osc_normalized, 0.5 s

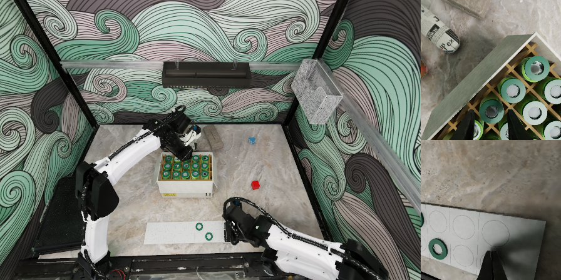R 118 -161 17, 25 30 -92, 8 -95 -29, 0. L 387 11 177, 26 -28 -92, -71 -70 1, 34. Camera -117 -58 865, 65 -4 -76, -3 -100 2

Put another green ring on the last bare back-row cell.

[0.000, 0.000, 0.000, -0.004, 0.000, -0.006, 1.00, -0.668, -0.247, 0.083, -0.139, -0.046, 0.151, 0.26]
